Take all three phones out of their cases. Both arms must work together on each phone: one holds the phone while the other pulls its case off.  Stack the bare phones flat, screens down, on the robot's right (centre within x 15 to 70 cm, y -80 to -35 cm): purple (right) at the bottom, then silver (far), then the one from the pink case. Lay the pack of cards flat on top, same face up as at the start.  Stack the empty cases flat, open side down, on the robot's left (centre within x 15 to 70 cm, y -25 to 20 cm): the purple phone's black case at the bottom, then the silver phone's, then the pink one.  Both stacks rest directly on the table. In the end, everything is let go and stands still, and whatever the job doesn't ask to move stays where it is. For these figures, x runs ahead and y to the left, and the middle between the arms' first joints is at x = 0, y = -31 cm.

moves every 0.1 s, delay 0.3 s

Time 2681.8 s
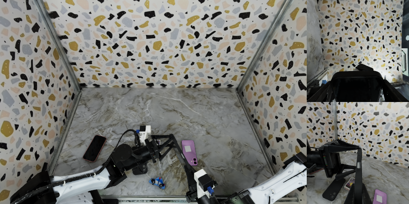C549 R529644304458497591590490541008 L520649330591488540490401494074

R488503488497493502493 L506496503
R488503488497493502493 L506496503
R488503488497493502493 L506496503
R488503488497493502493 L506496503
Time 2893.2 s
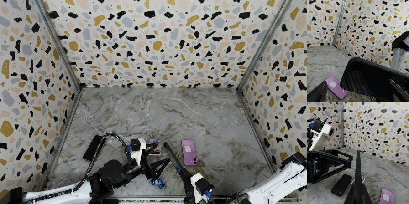C549 R525646300452500588587492548009 L510650319586490550542459419089

L499506501475503487500
L499506500475503486500
L499506500475503487500
L499506500475502487500
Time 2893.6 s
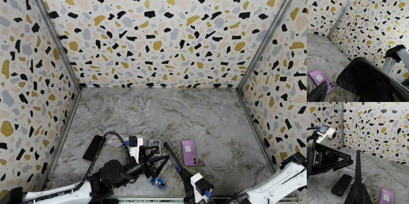C549 R525646300452500588587492548009 L510651319586491550532435432089

L499506500475502487500
L499505500475502487500
L499505501476502487500
L499505500476502486500
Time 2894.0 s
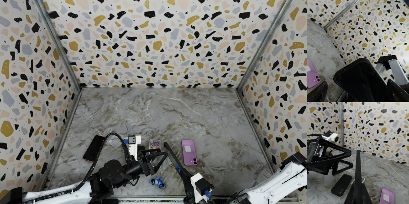C549 R525646300452500588587492548009 L510651319586491550520416450089

L499504500476502486500
L499504500475503486500
L499504500476503486500
L499504500483502490500
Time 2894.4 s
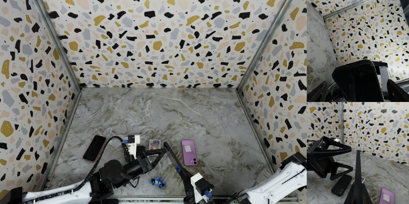C549 R525646300452500588587492548009 L510651320586491550507404471089

L499504500490501494500
L499504500495500498500
L499504500
L499504500
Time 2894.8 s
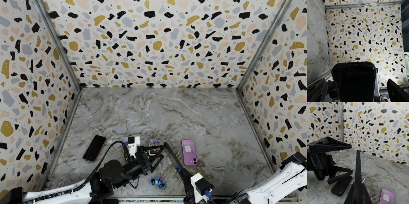C549 R525646300452500588587492548009 L510651320586491550494400493089

L499504501
L499504501
L499504500
L499504500
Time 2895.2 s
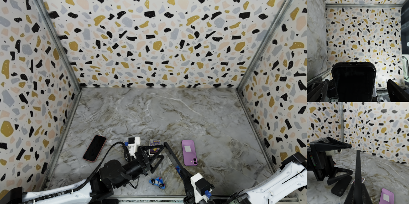C549 R525646300452500588587492548009 L510651320586491550492400496089

hold
hold
hold
hold
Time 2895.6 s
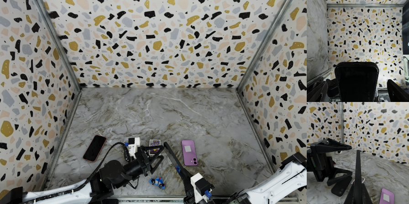C549 R525646300452500588587492548009 L510652320586492550493400496089

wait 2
L503499502501501500492
L506499503501502500492
L507499505501502499495
L509497505501503499500
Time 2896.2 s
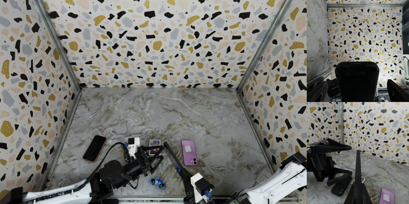C549 R525646300452500588587492548009 L510652320586492550493400496087

L509494504501503498500
L509490503501504497500
L507486502502503496500
L505483501502502495500
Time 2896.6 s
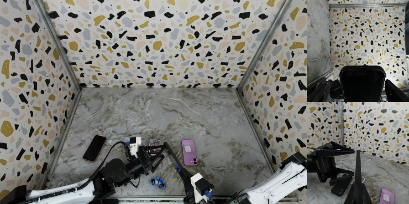C549 R525646300452500588587492548009 L512655321587495550496400497082

L504481500502502494500
L503481500502502495500
L503482500502502495500
L503483501502501495500
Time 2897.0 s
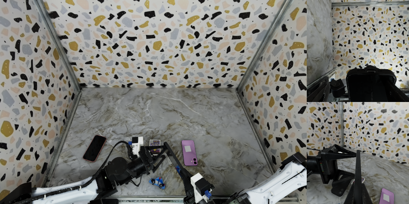C549 R525646300452500588587492548009 L513657322587497549498400498082

L503485500502501496500
L502488500501501497500
L501492500
L500496500
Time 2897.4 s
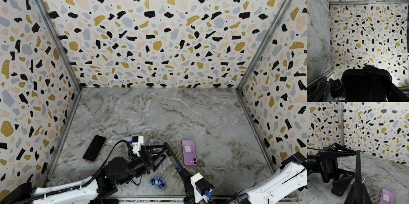C549 R525646300452500588587492548009 L513655322588495548496400497082

L500496500
L500496500
L500496500
L500496500
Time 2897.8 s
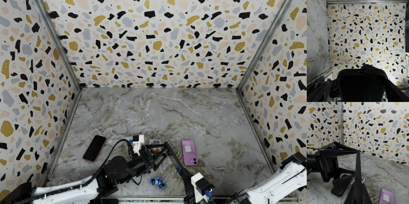C549 R525645300452499588588492548009 L514654322588493547494400496081

L500497500
L500497500
L500497500
L500497500
